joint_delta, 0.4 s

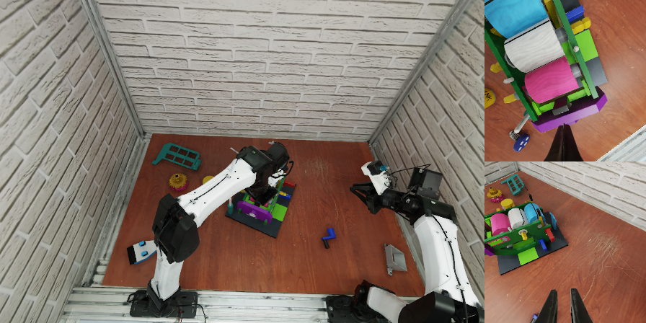R joints -20 65 59 -45 -47 -43, 305 -284 251, 64 54 -54, 64 -76 0, 15. L joints -45 111 109 -76 -2 3, 297 17 192, 17 -12 -98, -74 -67 -4, 0. Camera -111 93 905, 61 -2 -79, 2 -100 4

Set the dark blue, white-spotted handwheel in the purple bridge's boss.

R500500500500500500499 L508504461489522492500
